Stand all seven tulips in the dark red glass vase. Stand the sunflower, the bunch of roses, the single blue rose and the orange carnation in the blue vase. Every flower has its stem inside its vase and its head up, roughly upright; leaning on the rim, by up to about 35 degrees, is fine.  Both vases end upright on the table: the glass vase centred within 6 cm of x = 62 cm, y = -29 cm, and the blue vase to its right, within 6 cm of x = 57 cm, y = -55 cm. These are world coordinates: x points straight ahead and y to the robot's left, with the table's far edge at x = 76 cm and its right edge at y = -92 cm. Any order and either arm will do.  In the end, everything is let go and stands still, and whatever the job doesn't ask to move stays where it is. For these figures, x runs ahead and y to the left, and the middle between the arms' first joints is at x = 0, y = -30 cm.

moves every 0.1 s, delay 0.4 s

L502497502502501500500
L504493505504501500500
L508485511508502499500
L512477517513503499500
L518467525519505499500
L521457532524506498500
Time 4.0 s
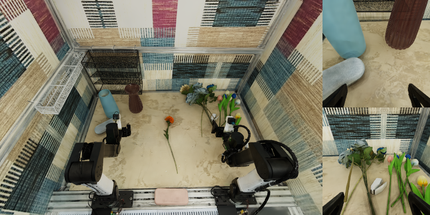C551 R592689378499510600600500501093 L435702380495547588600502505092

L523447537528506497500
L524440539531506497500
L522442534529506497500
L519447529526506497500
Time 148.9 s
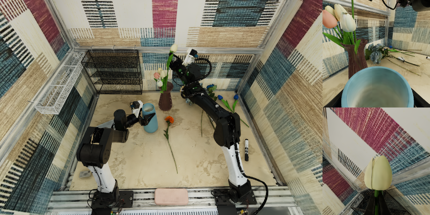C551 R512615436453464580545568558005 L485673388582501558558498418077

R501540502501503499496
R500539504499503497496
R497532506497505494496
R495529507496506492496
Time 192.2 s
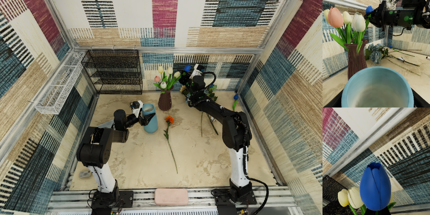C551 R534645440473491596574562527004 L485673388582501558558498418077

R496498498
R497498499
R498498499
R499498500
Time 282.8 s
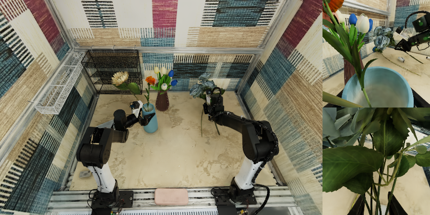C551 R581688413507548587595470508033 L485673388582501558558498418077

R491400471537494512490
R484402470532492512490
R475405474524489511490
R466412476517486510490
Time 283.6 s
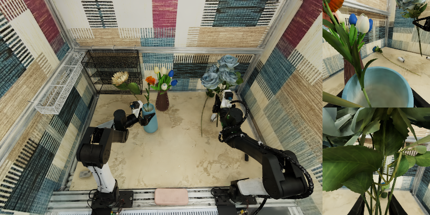C551 R580646394496486599600492502033 L485673388582501558558498418077

R442451484500479504490
R438457484500479503490
R431466484501478502490
R425472487501477501490
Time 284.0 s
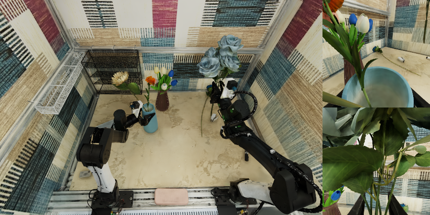C551 R566619389481473594598500520033 L485673388582501558558498418077

R422479487501476501490
R421480486502476501490
R424480486504477502490
R427479487506478503490
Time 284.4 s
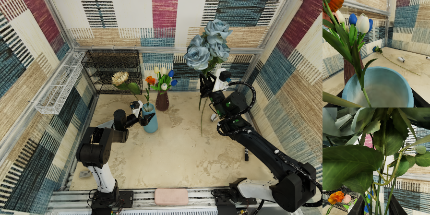C551 R545604384461468586591503542033 L485673388582501558558498418077

R435481491507481504490
R441481493507483506490
R450484497508485507490
R455486500508487507490
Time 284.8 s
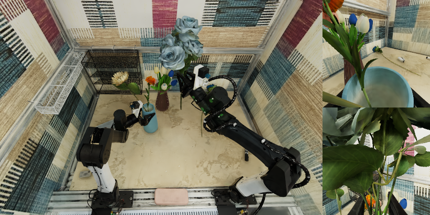C551 R519601381441467573577504564033 L485673388582501558558498418077

R464490503508489507490
R469492504507491507490
R476491502507492507490
R480489500506493507490
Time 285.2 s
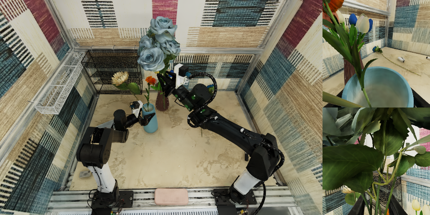C551 R498602382430463561564504577033 L485673388582501558558498418077

R486486498506495506490
R490485496505496505490
R495485495505498504490
R497486495504499503490
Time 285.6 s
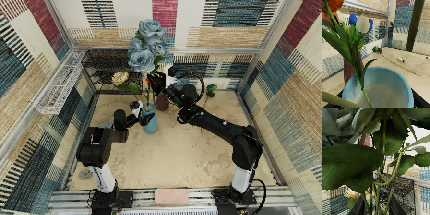C551 R488605386426458553557504582033 L485673388582501558558498418077

R498488496503499502490
R498489497
R498490497
R498491498
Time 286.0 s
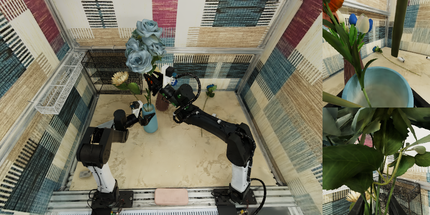C551 R485605386426454550554504584033 L485673388582501558558498418077

R498493498
R498497499
hold
R499503501
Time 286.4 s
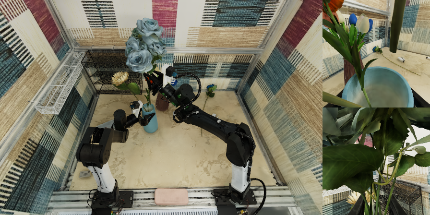C551 R485603386427452548554503584033 L485673388582501558558498418077

R499503501
hold
hold
hold
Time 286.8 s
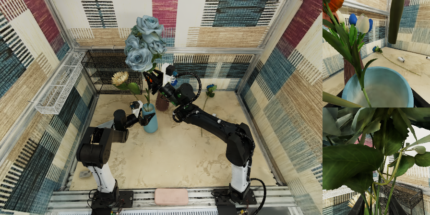C551 R484601385427451547553503585033 L485673388582501558558498418077

R499504501
R498506502500499499490
R497512504500498498490
R495517505500496498490
R495524508500495499490
R495528508499494499490
R498534509498493500490
R500537510497492500490
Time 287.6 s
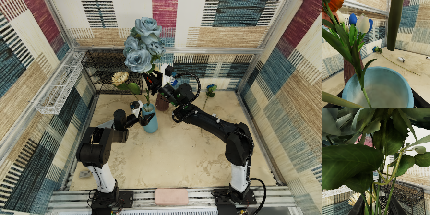C551 R483603385425452547552502585033 L485673388582501558558498418077

R502541508497491500490
R502543507496490500490
R502544504495490500490
R502542503495490500490
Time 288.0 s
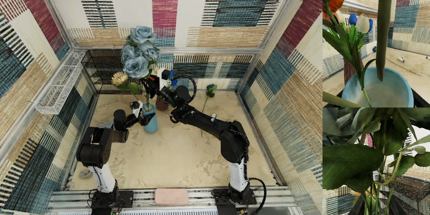C551 R480612387421455542546502589033 L485673388582501558558498418077

R503539501496491500490
R504537500496492500490
R506534499496493500490
R505534498496494500490
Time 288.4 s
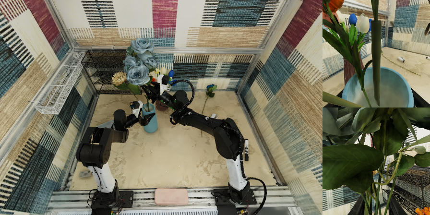C551 R479626390417459537538505592033 L485673388582501558558498418077

R505532498497495500490
R505531498497497500490
R506529498497498500490
R507526499
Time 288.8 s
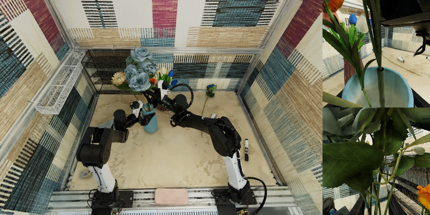C551 R479636390413462532531508595032 L485673388582501558558498418077

R508521499498500501490
R508518500
R508514501
R507512501
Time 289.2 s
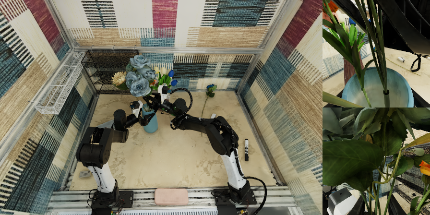C551 R478645389412464530528511595032 L485673388582501558558498418077

R507509501
R507508502
R507507502
R506507502
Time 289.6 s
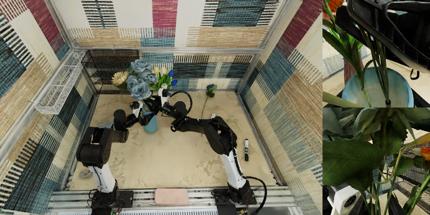C551 R479650389412464530527511596032 L485673388582501558558498418077

R506507502
R506507503
R506507503
R504504503
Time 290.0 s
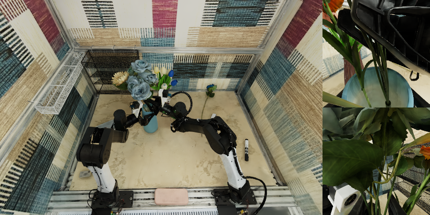C551 R479650389412463529527511596032 L485673388582501558558498418077

R502501501
hold
hold
hold
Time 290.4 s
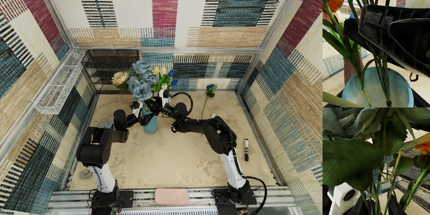C551 R480652389412464530528512595032 L485673388582501558558498418077

hold
hold
R500500500500500499514
hold
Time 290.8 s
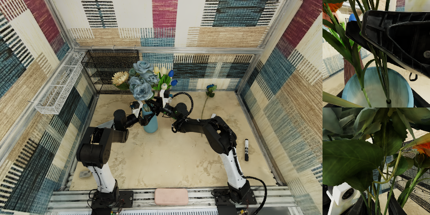C551 R480652389412463530528512595032 L485673388582501558558498418077

R501500500500500499505
R501499499500500499493
hold
R502498499
R502497499500500500514
R503497499
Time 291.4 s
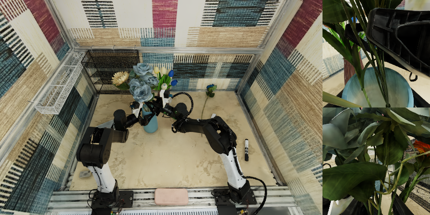C551 R480652389412464530528512595044 L485673388582501558558498418077

R504496498501500500505
R505494498
R507492498501500501504
R508491498
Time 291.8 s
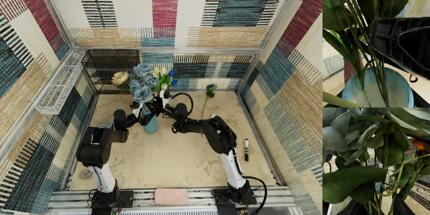C551 R481653389412465531528513595051 L485673388582501558558498418077

R509489498502501501506
R510486498503501502500
R510482498503501502500
R508478496504500503500
